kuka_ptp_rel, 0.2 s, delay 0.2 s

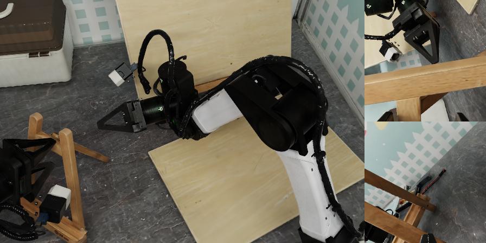R joints 31 124 64 52 -63 41, 343 78 125, -7 99 -9, 67 -2 -74, 0. L joints -15 36 32 -22 28 105, 229 169 209, 65 -64 -41, -29 29 -91, 51. Camera -118 -2 728, 58 -12 -81, -20 -98 0

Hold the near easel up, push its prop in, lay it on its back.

L: PTP_REL {A1 0.36, A2 -0.19, A3 -0.06, A4 -0.03, A5 0.33, A6 0.01}
L: GRIP(51.3)
